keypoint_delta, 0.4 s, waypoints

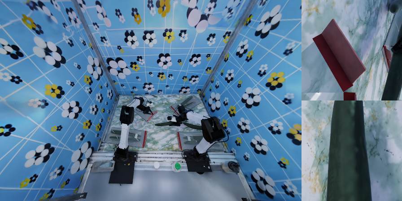R 162 846 408, -68 73 -3, -6 -2 100, 31. L -20 836 524, 81 50 -29, 40 -85 -34, 1. Camera 915, -3 76 65, 100 4 0

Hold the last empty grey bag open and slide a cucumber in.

R493493479494499592542499574 L500500500498504502502496499
